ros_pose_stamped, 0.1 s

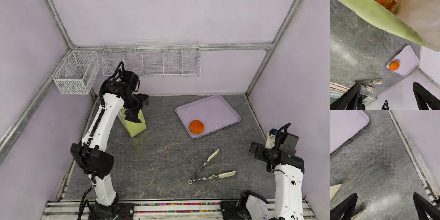R 212 -411 152, 52 -21 -83, -38 -93 0, 96. L 376 160 269, 28 -30 -91, 86 -34 38, 92. Camera -121 57 881, 64 -1 -77, -2 -100 0
right_pose: {position: {x: 0.2122, y: -0.4110, z: 0.1516}, orientation: {x: 0.938, y: -0.184, z: 0.289, w: 0.057}}
right_gripper: {position: 0.0963}
left_pose: {position: {x: 0.3759, y: 0.1597, z: 0.2693}, orientation: {x: 0.818, y: 0.535, z: 0.037, w: 0.207}}
left_gripper: {position: 0.0915}

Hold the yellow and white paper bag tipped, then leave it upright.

right_pose: {position: {x: 0.2121, y: -0.4109, z: 0.1514}, orientation: {x: 0.938, y: -0.184, z: 0.289, w: 0.057}}
left_pose: {position: {x: 0.3864, y: 0.1759, z: 0.2769}, orientation: {x: 0.755, y: 0.615, z: -0.005, w: 0.229}}
left_gripper: {position: 0.0921}
